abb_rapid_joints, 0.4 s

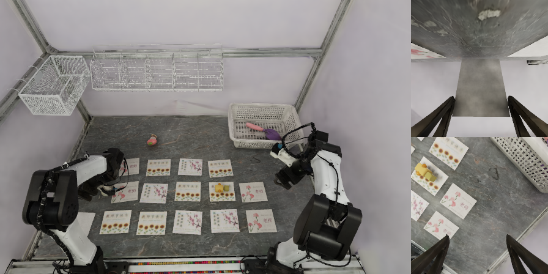R joints -23 89 74 -67 -17 -62, 299 -376 142, 25 22 -94, 64 -76 -1, 91. L joints -3 103 61 -55 -60 82, 288 434 91, -2 86 -51, -100 -1 2, 89. Camera -109 -56 883, 63 -2 -78, -2 -100 1
T_ROB_R: MoveAbsJ [-23.3,88.8,73.7,-66.7,-17.1,-62.3], vmax, fine, tool0;
T_ROB_R: g_MoveTo 91.1;
T_ROB_L: MoveAbsJ [-2.8,103.4,60.6,-54.8,-59.8,82.0], vmax, fine, tool0;
T_ROB_L: g_MoveTo 88.5;

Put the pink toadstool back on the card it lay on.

T_ROB_R: g_MoveTo 91.8;
T_ROB_L: MoveAbsJ [-2.4,104.8,60.4,-53.0,-61.1,81.6], vmax, fine, tool0;
T_ROB_L: g_MoveTo 91.6;
